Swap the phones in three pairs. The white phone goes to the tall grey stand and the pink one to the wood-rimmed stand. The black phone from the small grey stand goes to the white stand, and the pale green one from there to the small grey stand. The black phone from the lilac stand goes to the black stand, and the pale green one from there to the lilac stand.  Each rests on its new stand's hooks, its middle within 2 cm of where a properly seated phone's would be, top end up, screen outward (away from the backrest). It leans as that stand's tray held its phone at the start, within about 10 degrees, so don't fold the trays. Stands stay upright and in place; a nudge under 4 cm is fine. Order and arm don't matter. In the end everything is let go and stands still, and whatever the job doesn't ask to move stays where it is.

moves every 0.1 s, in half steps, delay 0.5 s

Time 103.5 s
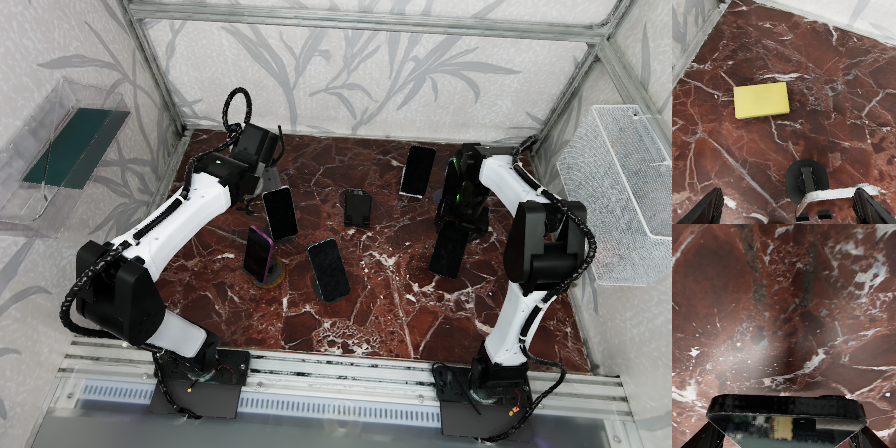C557 R575701376496600494594502466071 L454669392481574565595498531082

R431446541546498497490
R425442545548496499490
R423438547550496499490
R429438545550498499490
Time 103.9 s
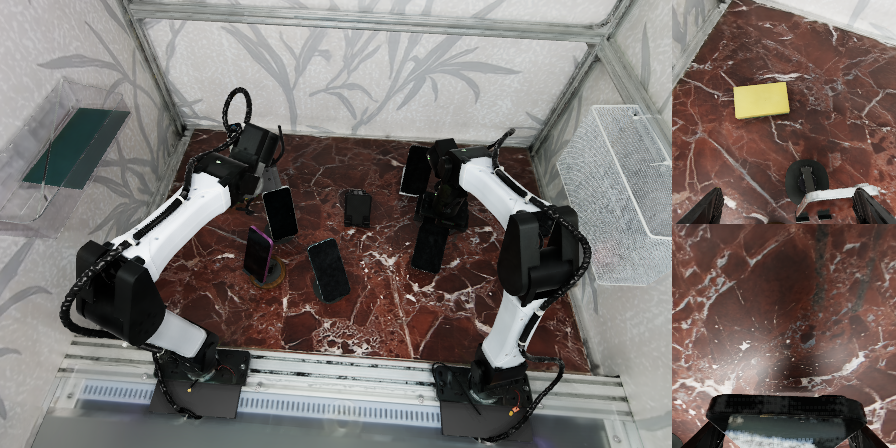C557 R564699378499600505596502473071 L454669392481574565595498531082

R425432547552498500490
R423426549556498500490
R429424549554498502490
R423418549556498504490
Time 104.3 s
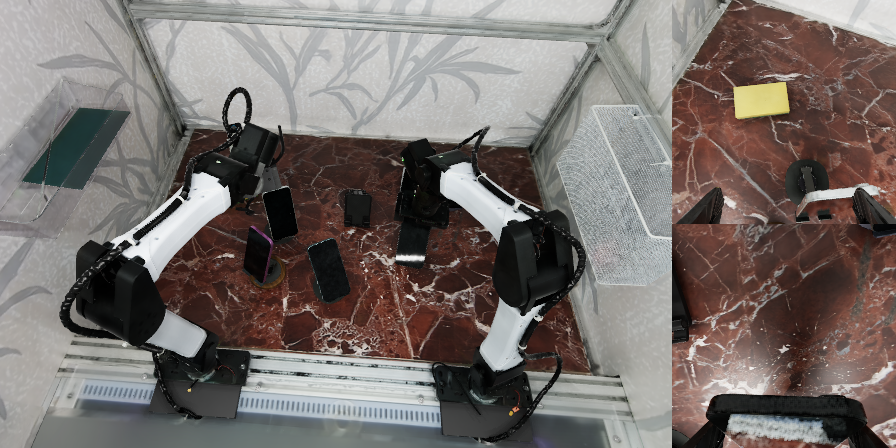C557 R551695380503598520598501481071 L454669392481574565595498531082

R421416552557498506490
R424414553557498506490
R428414553555500508490
R438416554551502510490
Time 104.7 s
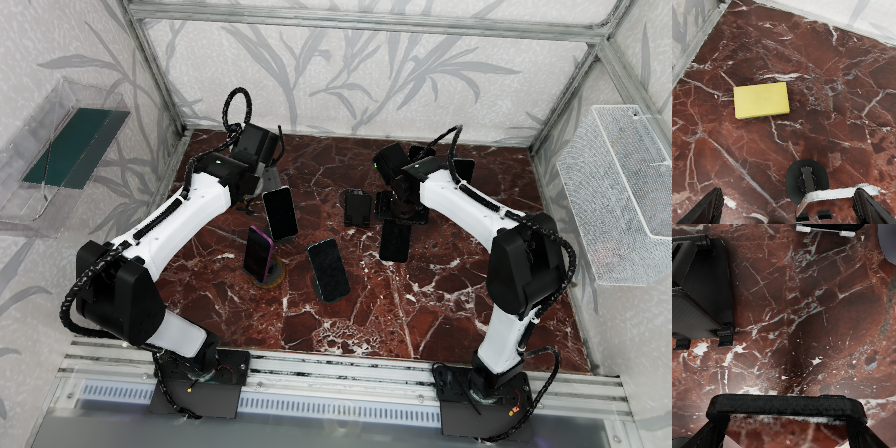C557 R540693382505594535599498489071 L454669392481574565595498531082

R446422554547504511490
R451428550541504511490
R455434545537504511490
R463440541533504512490
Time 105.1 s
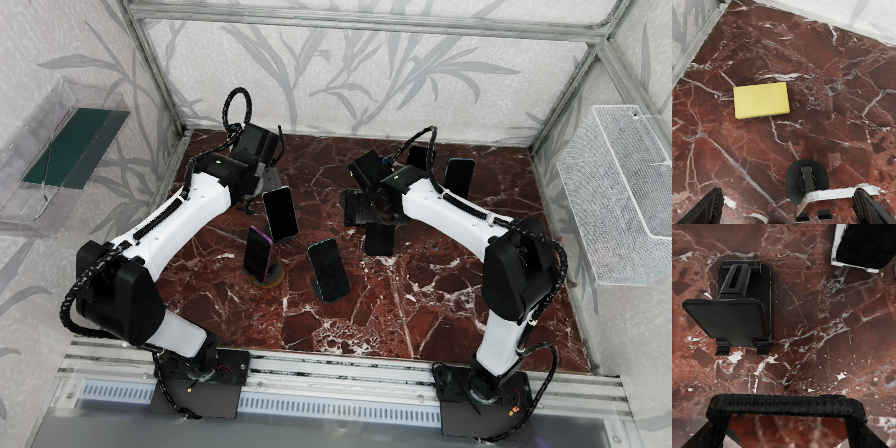C557 R531690383506588547600496495071 L454669392481574565595498531082

R467442540531504514490
R467442540531504514490
R463442539531502514490
R458442537531502512490
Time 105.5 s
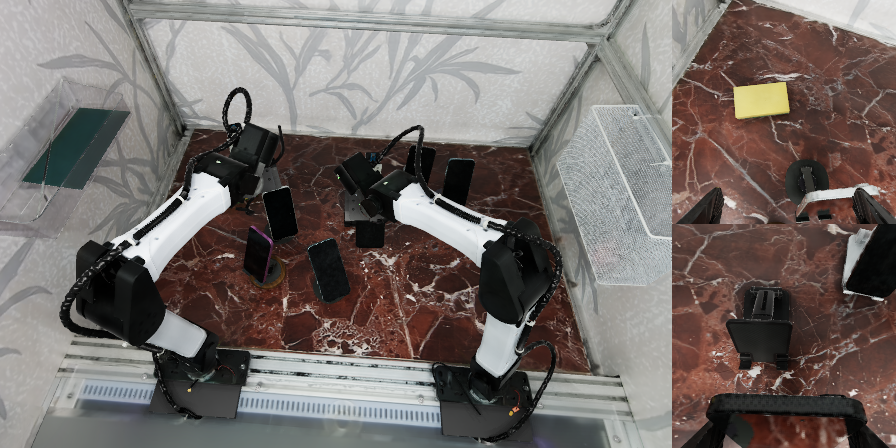C557 R524686386505582557600495498071 L454669392481574565595498531082

R460442535531502512490
R466442536529504512490
R474442536527504514490
R478442536525504514490
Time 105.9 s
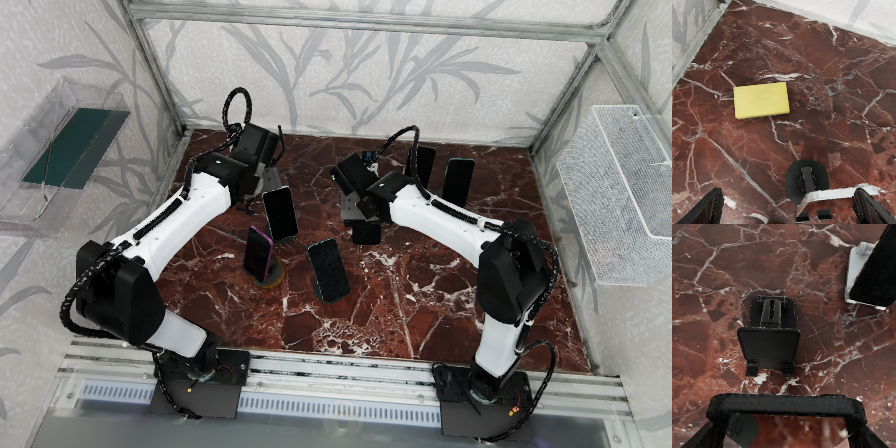C557 R522685387505580560600495498071 L454669392481574565595498531082

R478442534525504514490
R478442534525504514490
R480448529521504515490
R483458521517502511490
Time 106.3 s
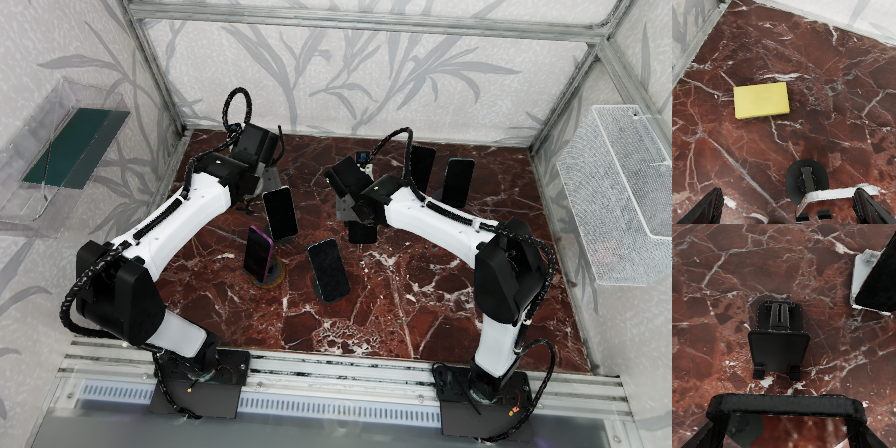C557 R520685387505578562600495499071 L454669392481574565595498531082

R489472513511502509490
R492484505506500506490
R496488502
R498492500
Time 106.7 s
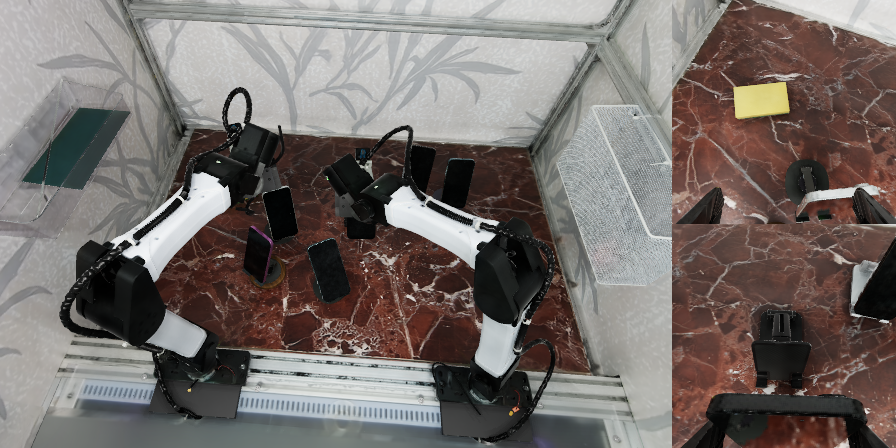C557 R519682389504575566600496498071 L454669392481574565595498531082

R500494498
R502494498
R502494498
R502494498
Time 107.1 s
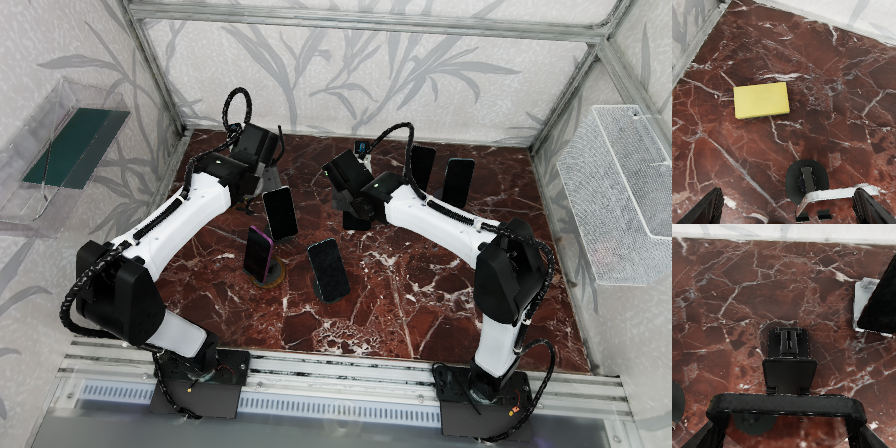C557 R518679391502572570600500497071 L454669392481574565595498531082

R502496498
hold
hold
R500504498
R500504498
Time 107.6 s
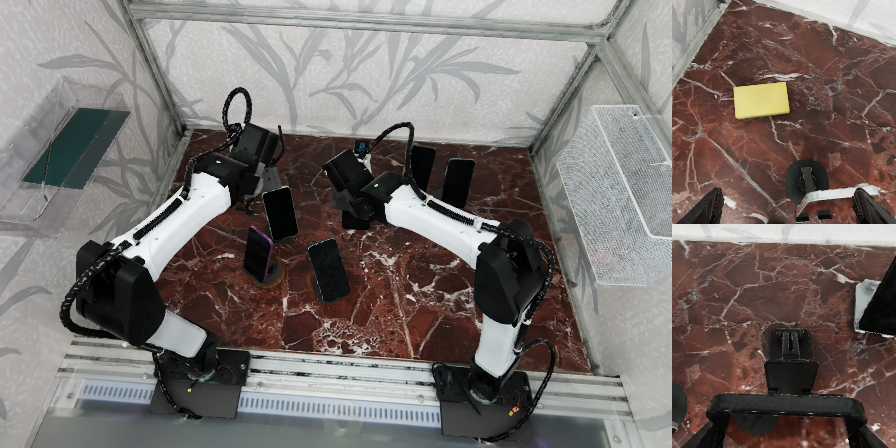C557 R517678391502571570600500497071 L454669392481574565595498531082

R500504498
R500504498
R500504498
R500504498
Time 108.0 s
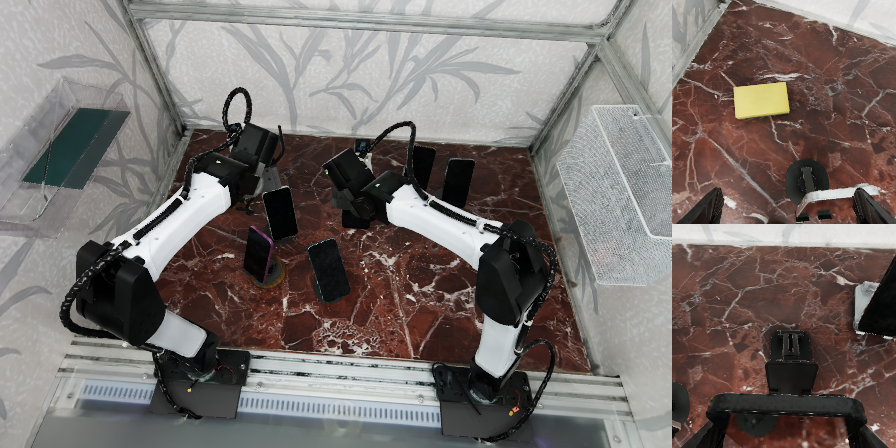C557 R517677391501571571600501497071 L454669392481574565595498531082

R500504498
R504518524
R507534550
R503532548
R506540562
R505542566500498500490
R503540568
R503542566502500502490
R501546550
R498548534500498500490
R500548524
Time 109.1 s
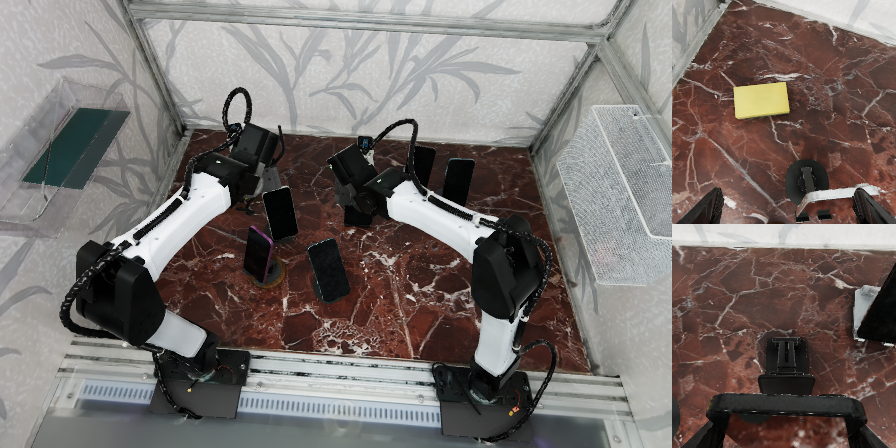C557 R519680397502571571600501497071 L454669392481574565595498531082

R501552518496500498490
R505562512494500496490
R507564508492500497490
R502546506498500496490
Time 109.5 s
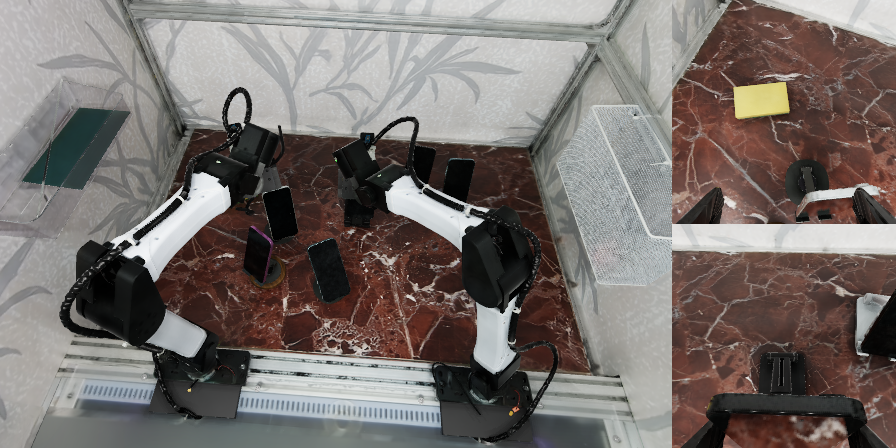C557 R521684404502570571600501496071 L454669392481574565595498531082

R496526504502500498490
R496522506
R500524504
R504526504
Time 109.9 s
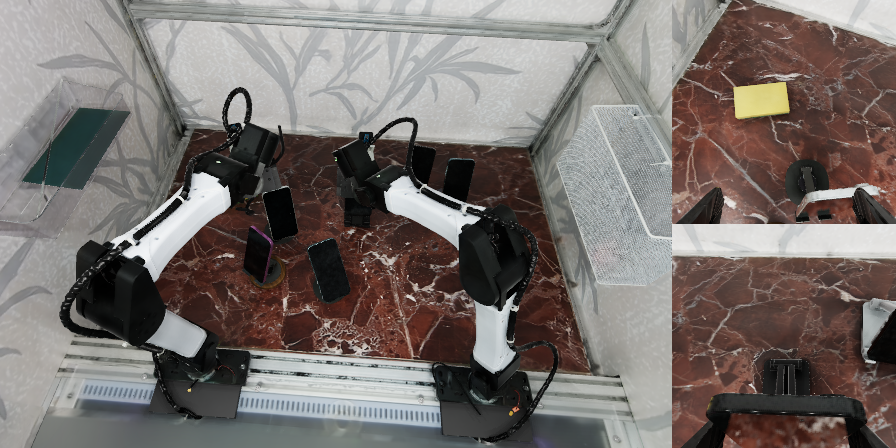C557 R520685406501569572600502497071 L454669392481574565595498531082

R504526504
R504528504
R506528504
R506526504
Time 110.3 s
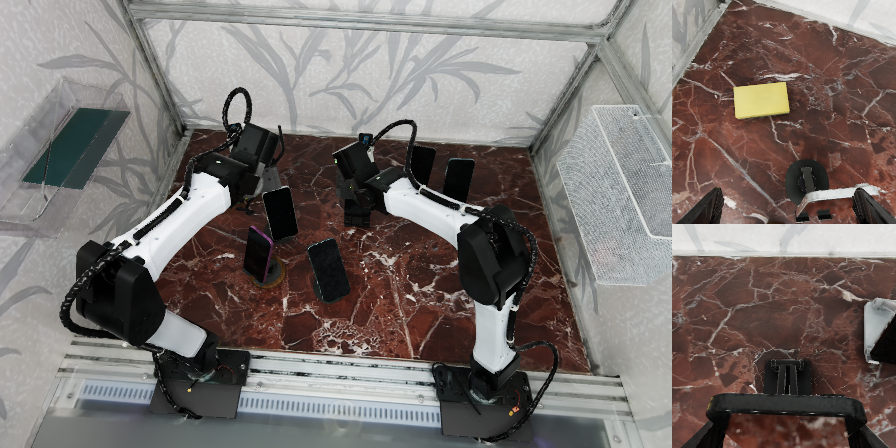C557 R520686406500569573600503497071 L454669392481574565595498531082

R504522504
R502518502
R502510502
R502504500
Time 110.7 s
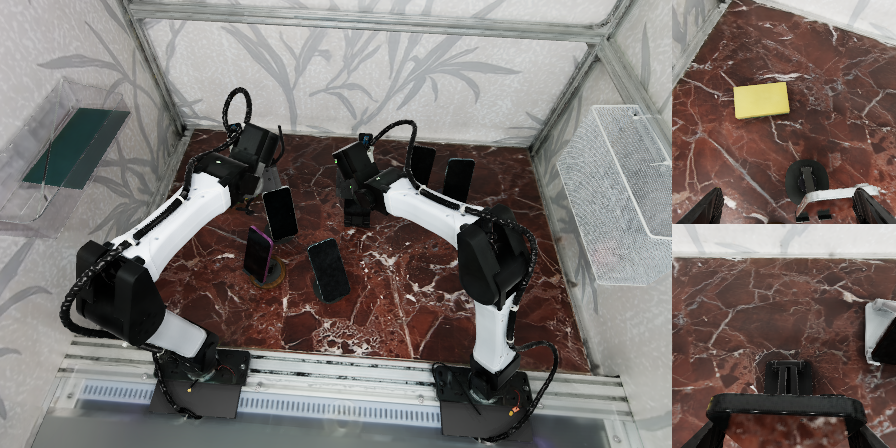C557 R520686406500568573600503497071 L454669392481574565595498531082

hold
hold
R498506500
R498514498502502502490
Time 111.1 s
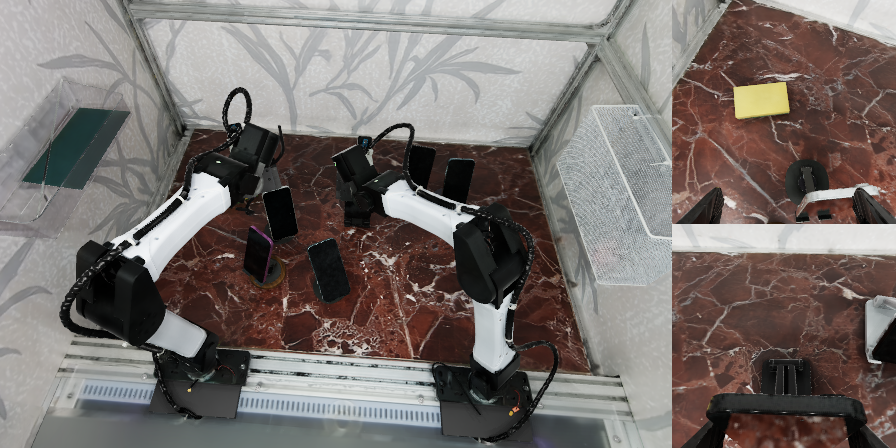C557 R520689406502569573600501497071 L454669392481574565595498531082

R498518494
R499520490
R497514492
R496512494500500502490
R494504496500500502521
R494500498500500502521
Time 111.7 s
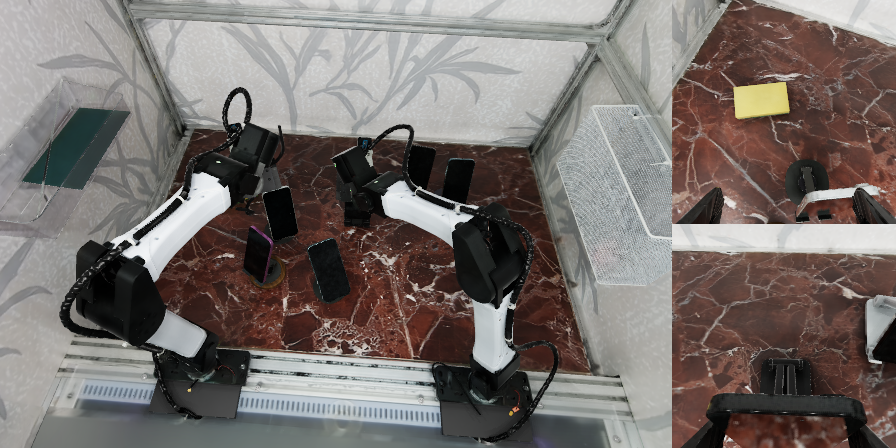C557 R520690406502568573600501496071 L454669392481574565595498531082

R494500498500500502519
R496502494
R495506492
R495506492
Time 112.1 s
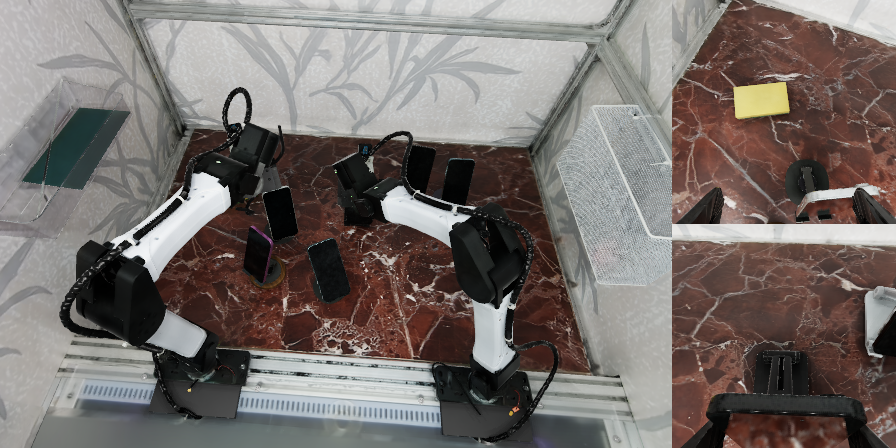C557 R521693405503569572600500496072 L454669392481574565595498531082

R500508476492500499500
R507508459488500495500
R510496441486502495500
R513480431486502495500
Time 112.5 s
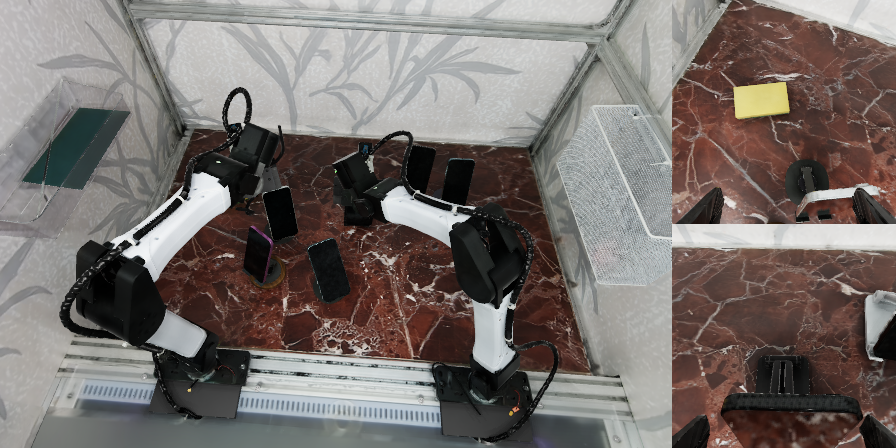C557 R521693406503567574600501496090 L454669392481574565595498531082

R511448431492502499500
R508426435
R507434451498502504500
R505450464500502504500
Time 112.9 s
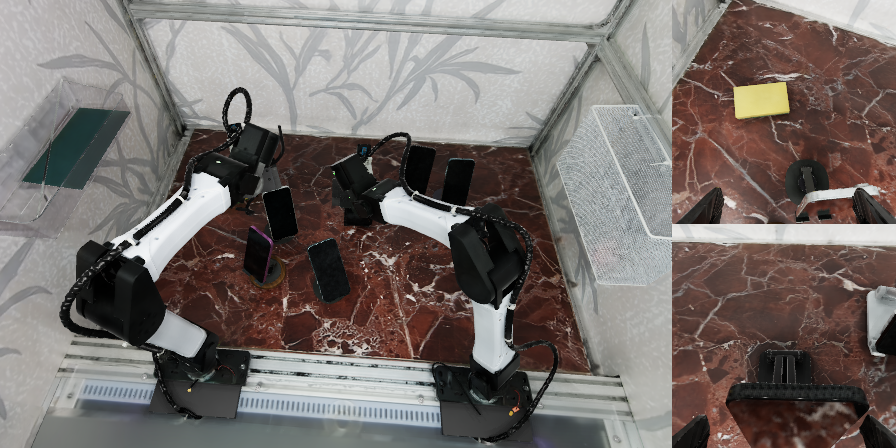C557 R520695403503570571600499496090 L454669392481574565595498531082

R509470479
R509480487
R509482489
R509480489
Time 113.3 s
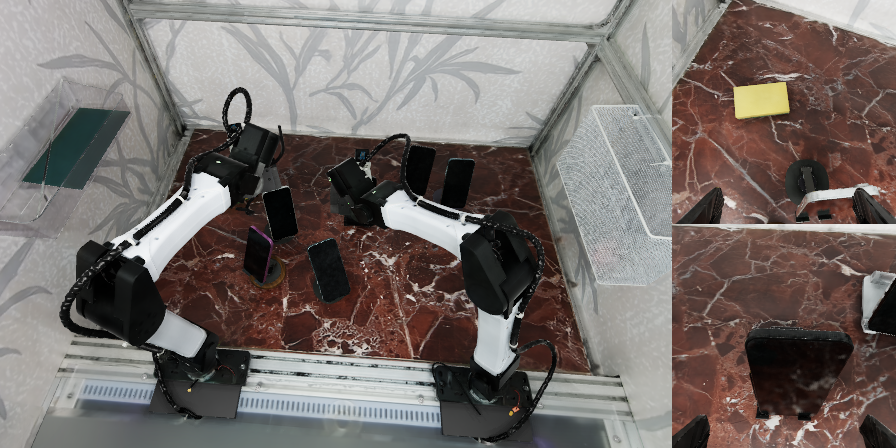C557 R519687394502571570600499497090 L454669392481574565595498531082

R509480489
R509480489
R507482491
R504488496
